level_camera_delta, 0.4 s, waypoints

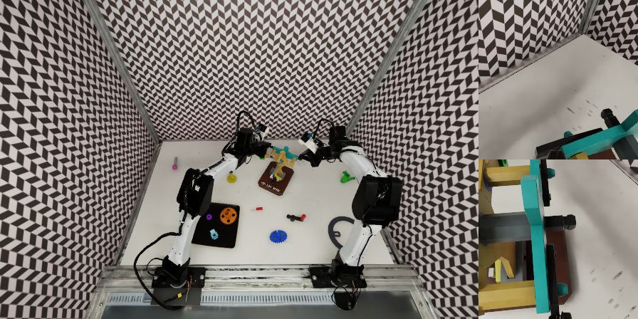R 285 718 593, -59 68 43, 58 -1 81, 0. L 131 699 653, 77 35 54, 62 -21 -76, 0. Camera 881, -1 78 63, 100 2 0

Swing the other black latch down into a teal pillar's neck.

R500502500499500499500 L500500500
